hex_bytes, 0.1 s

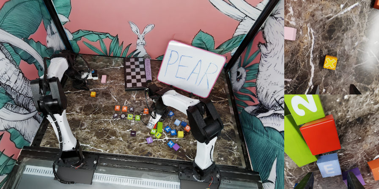R 107 886 413, -2 100 3, -86 -3 51, 46. L -311 811 571, 34 94 5, 17 -1 -99, 40. Camera 920, 2 84 54, 100 -2 0

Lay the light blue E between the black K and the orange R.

7FF80683581C80E8017F980080080080080080090E
